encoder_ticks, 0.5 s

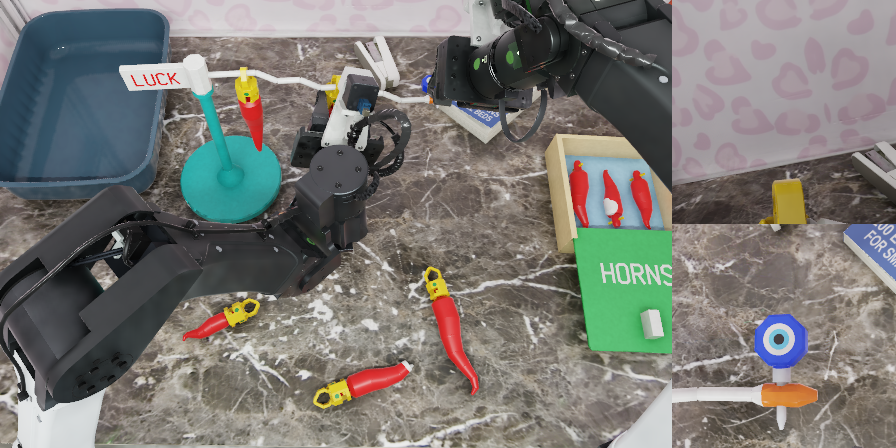R joints 20 105 103 -55 -2 21, 440 -135 217, 48 23 -84, 7 -97 -23, 45. L joints -48 119 64 57 -51 17, 452 13 184, 100 7 0, 7 -96 -26, 27. Camera -2 3 716, 46 1 -89, 1 -100 0
2270,3243,3214,1426,2027,2283,45,1506,3407,2777,2700,1466,2241,27

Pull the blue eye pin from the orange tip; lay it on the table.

2270,3243,3214,1426,2027,2283,46,1474,3480,2842,2704,1432,2209,0
